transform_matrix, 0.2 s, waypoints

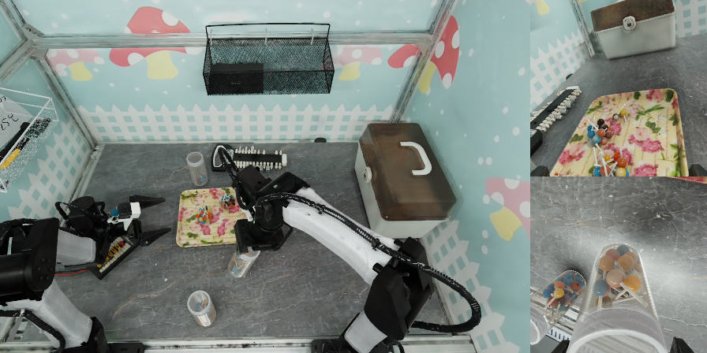R 205 -56 180, -3 30 -95, 25 -92 -30, 56. L 323 187 144, 31 -95 -5, -92 -29 -27, 83. Camera -123 -80 864, 63 -2 -78, -2 -100 1
right matrix: 0.969 0.246 -0.029 0.205 0.243 -0.922 0.302 -0.056 0.048 -0.300 -0.953 0.180; gripper: 0.056
left matrix: -0.241 -0.918 0.315 0.323 -0.131 -0.291 -0.948 0.187 0.962 -0.269 -0.050 0.144; gripper: 0.083

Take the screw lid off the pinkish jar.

right matrix: 0.965 0.262 -0.009 0.238 0.240 -0.870 0.431 -0.024 0.105 -0.418 -0.902 0.193; gripper: 0.044
left matrix: -0.240 -0.918 0.315 0.323 -0.130 -0.291 -0.948 0.187 0.962 -0.268 -0.050 0.143; gripper: 0.084
